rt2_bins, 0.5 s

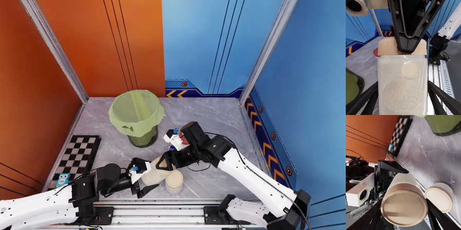R 142 -36 249, -5 76 -65, 45 -56 -69, 83. L 122 20 203, 37 -85 -37, -93 -37 -8, 94. Camera -117 -61 868, 64 -1 -77, 0 -100 0

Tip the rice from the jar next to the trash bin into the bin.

0 128 128 128 128 128 128 57 130 124 124 129 129 128 0
